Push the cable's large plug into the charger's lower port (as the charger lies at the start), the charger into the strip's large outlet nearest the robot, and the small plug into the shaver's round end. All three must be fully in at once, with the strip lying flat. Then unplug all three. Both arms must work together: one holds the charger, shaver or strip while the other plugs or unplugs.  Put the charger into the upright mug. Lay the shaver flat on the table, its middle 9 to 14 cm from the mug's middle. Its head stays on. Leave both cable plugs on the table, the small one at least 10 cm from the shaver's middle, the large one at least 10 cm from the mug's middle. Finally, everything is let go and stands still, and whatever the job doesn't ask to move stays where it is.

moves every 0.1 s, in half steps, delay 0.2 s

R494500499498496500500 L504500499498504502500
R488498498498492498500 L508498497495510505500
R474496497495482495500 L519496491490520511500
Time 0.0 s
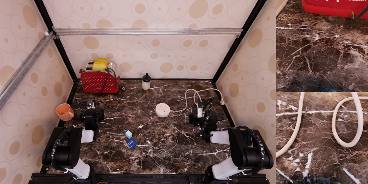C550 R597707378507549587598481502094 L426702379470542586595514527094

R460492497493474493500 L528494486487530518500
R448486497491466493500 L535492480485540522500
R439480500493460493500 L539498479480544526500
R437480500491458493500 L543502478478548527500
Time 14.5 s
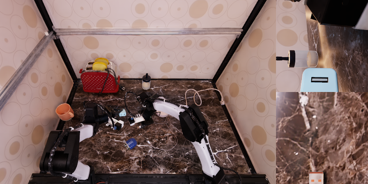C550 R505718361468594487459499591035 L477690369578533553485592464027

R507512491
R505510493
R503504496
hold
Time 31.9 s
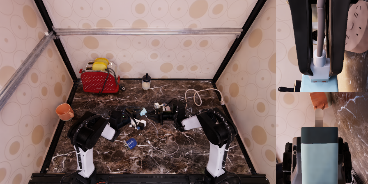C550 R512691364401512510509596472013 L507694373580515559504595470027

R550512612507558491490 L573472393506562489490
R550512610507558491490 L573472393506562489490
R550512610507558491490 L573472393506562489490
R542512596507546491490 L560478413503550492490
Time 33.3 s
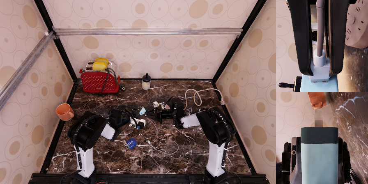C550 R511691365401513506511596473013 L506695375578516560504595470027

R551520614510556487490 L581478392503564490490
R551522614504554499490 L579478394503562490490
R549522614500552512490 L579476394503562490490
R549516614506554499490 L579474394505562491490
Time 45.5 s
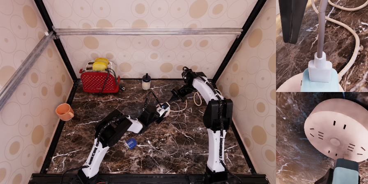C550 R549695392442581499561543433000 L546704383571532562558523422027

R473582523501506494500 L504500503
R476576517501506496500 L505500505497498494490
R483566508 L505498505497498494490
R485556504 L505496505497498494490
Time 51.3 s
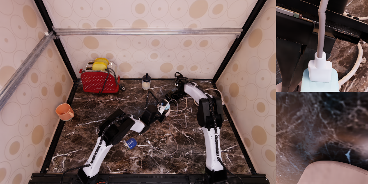C550 R546712398447585503561540432000 L548706386571529564565508424027

R516592454473502478500 L492524487480496495490
R516592454473502478500 L491524489475494491490
R516592454475500478500 L491524489482496498490
R516592454475500478500 L493524491490500503490
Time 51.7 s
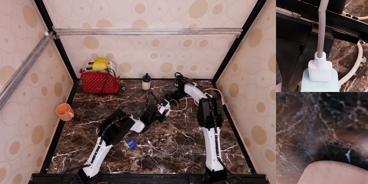C550 R546712398447585503561540432000 L548706386571529564566504425027

R516592454475500478500 L493524489491502507490
R516592454473502478500 L493524489493502507490
R518592454473502478500 L493524489493502507490
R516592454473502478500 L493524489493502507490
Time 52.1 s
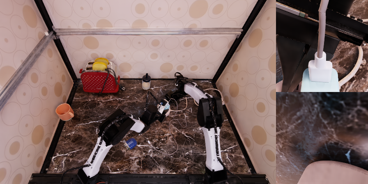C550 R546712398447585503561540432000 L548706386571529565567502426027

R516592454475500478500 L493524489493502507490
R516592454475500478500 L495522489493502505490
R516592454473500478500 L495520489493502505490
R516592454473502478500 L495520491493502505490
R516592454473502478500 L499490496500502498490
R516592454473502478500 L504462499507502491490
R518592454475500478500 L508434503514502484490
R516592454475500478500 L513406508521502479490
R518592456475500478500 L518370515530500470490
R520592456475502476500 L525336522540500461490
R520592456475502476500 L525338522538500461490
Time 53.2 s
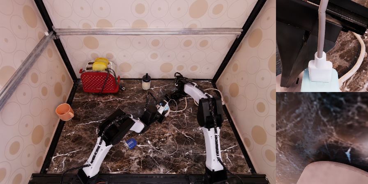C550 R546712398447585502561540431000 L547708385570532564567502426027

R520592456475502476500 L525340522538500461490
R520592456475500476500 L524340519537500463490
R520592456475500476500 L524340519537500463490
R520592456475500476500 L525340522537500463490
R520592456475502476500 L526340520537500463490
R520592456475502476500 L524342519537500463490
R518592454475502478500 L520352519535500464490
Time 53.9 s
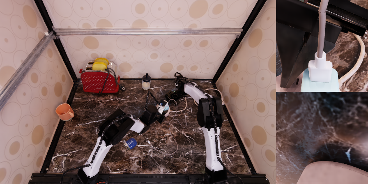C550 R546712398447585503561540432000 L547707386571531564567502425027

R519592452473500478500 L514382514530500470490
R515592448471500478500 L513404512528500473490
R515592448471500478500 L511410512526498475490
R515592446470500480500 L511412512526500475490
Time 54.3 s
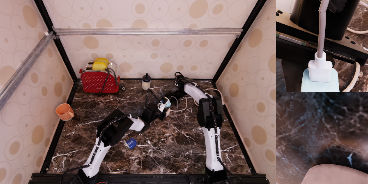C550 R546712399448585504561541432000 L549700387572525565567502425027

R513580451474500482500 L507420507525500479490
R508568455476500487500 L502432502524502487490
R504556458477498489500 L489456492520502501490
R501544462481498491500 L478482483518504515490
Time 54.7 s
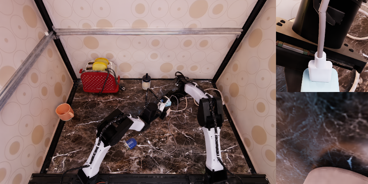C550 R547712400449586506561541432000 L549696387573521566567502426027

R496532467483498494500 L469514474515506526490
R494520471486498498500 L458562466507506539490
R493510477490498501500 L462604467498504546490
R490498485494498503500 L470626472492504545490
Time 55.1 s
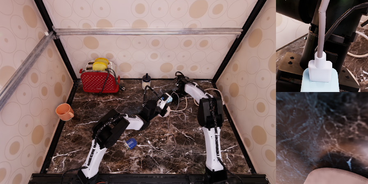C550 R547712400449586506561541432000 L548685386573514566565514425027

R494490485494498501500 L480620481489502537490
R498480486494498501500 L490612487488502529490
R506456487 L493608489487500522490
R513438490 L495606489487500520490
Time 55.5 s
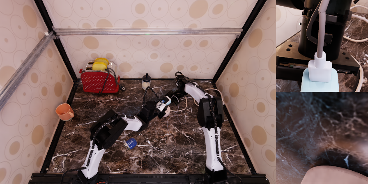C550 R547712399449586504561540432000 L546689384573520566562522425027

R517420480495496505500 L493606491487500520490
R520410470495496507500 L491602493487500518490
R515422466493496509500 L489596492487498518490
R506422458492494511500 L489594492487498518490
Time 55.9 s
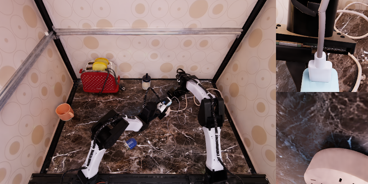C550 R550704399449586503562540432000 L547691384573522565561523424027

R498424457494494513500 L487592492487498518490
R498428457494494513500 L487594492485498518490
R497432461496494514500 L487586492488498517490
R498440469496496512500 L487566492490500513490
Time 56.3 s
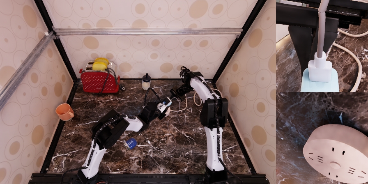C550 R552696395446584499562539432000 L547694384572524565561523424027

R496450473498496512500 L489538492493500507490
R495454477499496510500 L495516495
R495454477499498510500
R495454479499498510500
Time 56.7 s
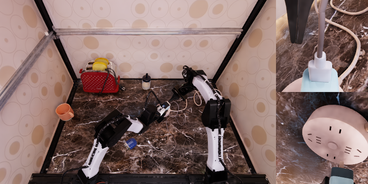C550 R552692392443582496562540432000 L546702383571531564559523423027

R495454479499498510500
R495452479501498510500
R494458481501498508500
R494462483501498506500
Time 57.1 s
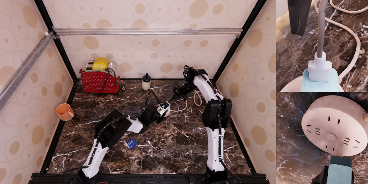C550 R553690391442581495562540432000 L546703383570531564559523423027

R494468487501500506500
R493470489
R493472489501500506500
R493472489
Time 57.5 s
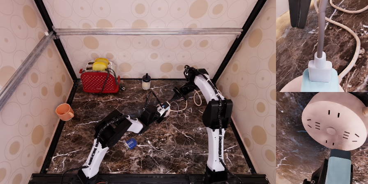C550 R553689390441581494562540432000 L546703383570531564559523423027

R495474491
R497484494
R499496496
hold
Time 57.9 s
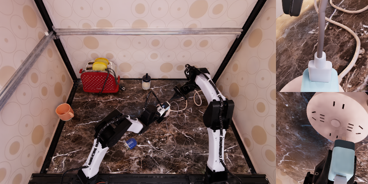C550 R552685389439579495561542433000 L546703383570531564559523423027

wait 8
L504500501500496500490
L508502499500492500490
L508502501500492500490
L508502499
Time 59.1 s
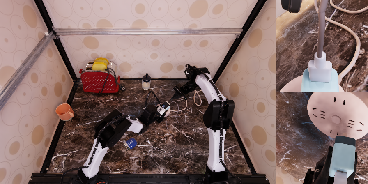C550 R552685388439579495560542433000 L546703383570531565560523424027

L506500501
L503498504
L505498505
L506498503
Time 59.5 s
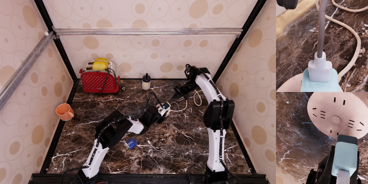C550 R552685388439579495560542433000 L546703382569531566562523425027

L506496503
L508492503
L506490503
L504494501
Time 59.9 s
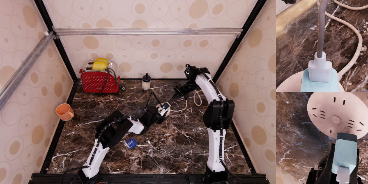C550 R552685388439579495560542433000 L546704383568532566562523425027

hold
hold
hold
R497514506506496503500
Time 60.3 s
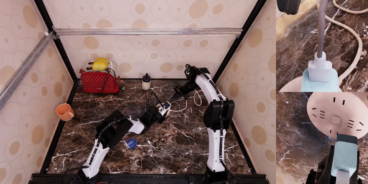C550 R552685388439579495560542432000 L547703383568531566562523425027

R493526509511492506500 L500502500
R488548515520486513500 L500504500
R483554524532480520500 L500506502502502502490
R477554533539478525500 L502506502
R474550543547476528500 L502506502
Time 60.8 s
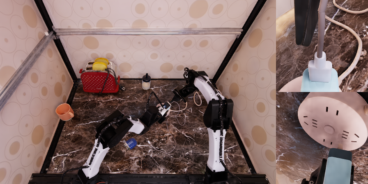C550 R551695387437577492563545436000 L547703383568531566562523425027

R472548547549474529500 L502502502
R470554544547474528500 L502500502
R473554537535480523500 L504498503
R478560527524486517500 L504500503
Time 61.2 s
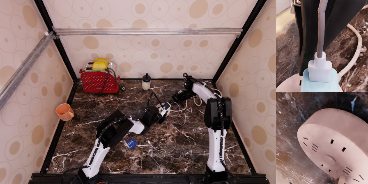C550 R549703391429570499563563454000 L547705383568532566562523425027

R483552518513492512500 L503498504
R486540512507494509500 L503496504
R489526509505496507500 L503500504
R489520505501498506500 L503504504506502499490
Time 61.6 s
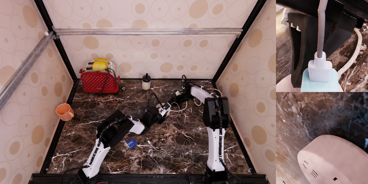C550 R547709394426567501562570463000 L547706383568533566562523425027

R499540494494498497500 L505508505
R504556488487500490500 L503510504
R508568485486500486500 L502512502
R511574481484500484500 L502512502
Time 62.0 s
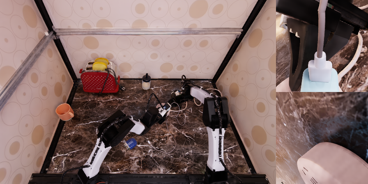C550 R547711394426567502562570464000 L547706384568530567562523425027

R511568481484500484500 L500512502
R515576482482500481500 L500512502
R517580480483500479500 L500512500
R519586478481500477500 L500512500
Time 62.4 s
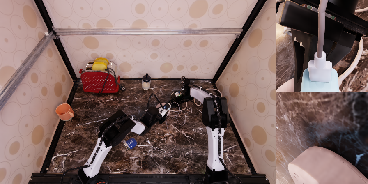C550 R547712394426567501562569463000 L548706384569529567563524426027

R519592476479500475500 L500512500
R522596475477502475500 L498512500
R524596475479502475500 L498512500
R524596475479502475500 L500512500
R524596475479502475500 L500512502
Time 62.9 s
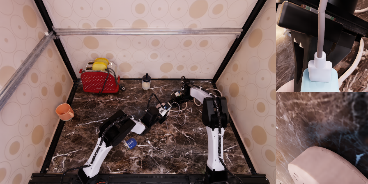C550 R547712394426568501562569463000 L548706384569529567562524426027

R522596475479502475500 L501512504
R524596475479502475500 L501512504
R522596475479502475500 L500510502
R524598475479502475500 L498510502
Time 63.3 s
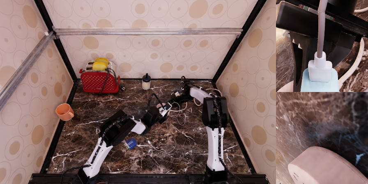C550 R547712394426568501562569463000 L549706385569529567562525426027

R522596475479502475500 L498510502
R524596475479502475500 L500510502
R524596475479502475500 L498510502
R524596475479502475500 L498510502
R522596473479502475500 L498510502
R522596473477500475500 L498508500
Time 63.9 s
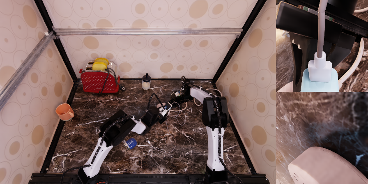C550 R547712394426568501562569463000 L549706385569529567562525426027

R522596473477502475500 L496510497496498501490
R524596473477502475500 L495510495492498499490
R524596473479502475500 L495512495487496492490
R524596473479502475500 L493512495483494488490
R522596473479500475500 L493514495478492485490
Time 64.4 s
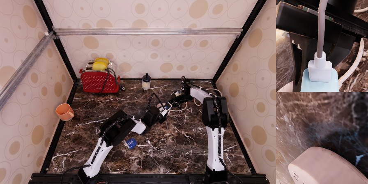C550 R547712394426568501562569463000 L549706385569529567562524426027

R522596473479502475500 L495516493476492485490
R522596473479502475500 L495518493474492484490
R524596473479502475500 L495516493474492484490
R524596473479502475500 L495516493475494489490
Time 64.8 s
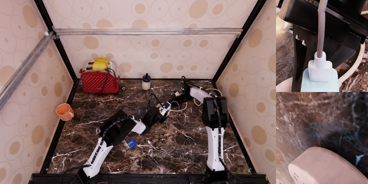C550 R547712394426568501562569463000 L548707385568530567567514427027

R524596473479502475500 L497516492479496491490
R522598473479502475500 L497516490482498496490
R522596473479500475500 L497514490486500496490
R522598473477500475500 L497512490490500499490
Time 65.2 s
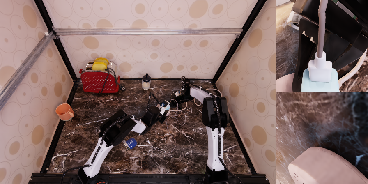C550 R547712394426568501562569463000 L548708386567531568570505429027

R524596473479502475500 L500512488492502499490
R524596473479502475500 L498510488492502501490
R524596473479502475500 L500510488494502501490
R522598473479500473500 L499508490
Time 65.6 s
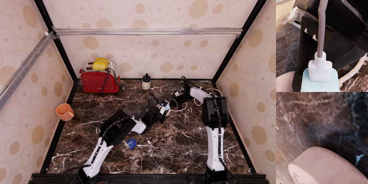C550 R547712394426567501562569463000 L548708386567532568571503429027

R522596473479500473500 L499508490
R524596475479502473500 L499506490
R524596475479502473500 L499506490
R524596475479502473500 L494530485491502507490
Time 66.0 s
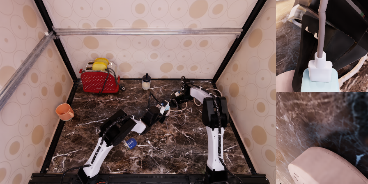C550 R547712394426567501562569463000 L548708386566532568571502429027

R524596475479502473500 L488548482488502513490
R524596475479502473500 L486562482484502516490
R524596475479502473500 L485572480481502520490
R524598475479502473500 L483578479481502522490
R524596475479502473500 L481586477479502523490
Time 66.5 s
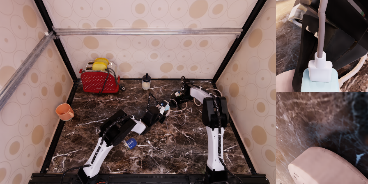C550 R547712394426567501562569463000 L548709386566532568571501430027

R524596475479502473500 L479592477478500525490
R524596475479502473500 L477596477476500527490
R524596475479502473500 L475602474474500527490
R524598475479502473500 L475608474474500529490
R524596475479502473500 L473610474474500529490
R524596475479502473500 L473608474470500528490
R524598475479502473500 L473608474466500528490
R524598475479502473500 L473608474472500529490
R524596475479502473500 L475608472480502532490
R524596475479502473500 L475604472482502530490
R525596477481502473500 L475598474484502528490
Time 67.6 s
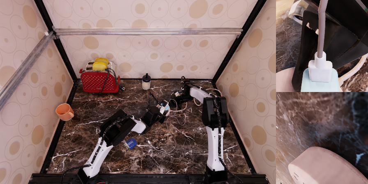C550 R547712394426567500562569462000 L547710385566535567571500430027

R525596477481502473500 L477598475484502528490
R525596477481502473500 L477598475484502528490
R523596477481502473500 L475598474484502528490
R523596477481502473500 L477598475484502528490
R523596477481502473500 L477598475484502528490
R525596477481502473500 L477598475484502528490
R521584481483502476500 L482572481487502520490
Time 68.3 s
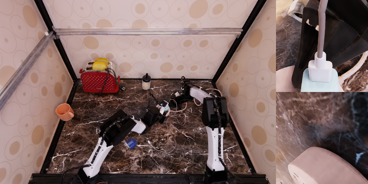C550 R547712394426567500562569463000 L547710385566534567571500430027

R519572482485500480500 L488548486492500515490
R516560486488500482500 L495522493495500507490
R513546490490500487500 L500498498500500500490
R507534491493500489500
R505522493495500493500 L498504498
R501510496497500496500 L499504496
R498498498500500500500 L498504498
R496498497 L499504496497500504520
L498504498499500504520
L498504498499500504518
L499488506
L499488508
L499488508
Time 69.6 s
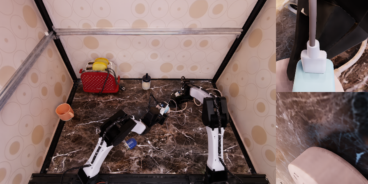C550 R547712394426567500562569463000 L547712384566537565570500429046

R508488499 L492488501
R518476498 L487486494
R534452499 L474482480
R548428502 L466478471
R552418507 L467476473
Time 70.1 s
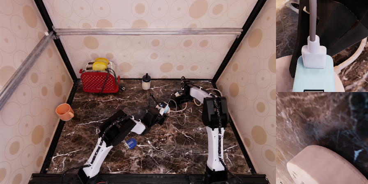C550 R548712392426568499563567461000 L545712382566538565570500429046

R552410503 L469472476503498496505
R549410495 L469466476502498498505
R547414492 L467464475502498500500
R547418478503492496500 L460454470497500506505
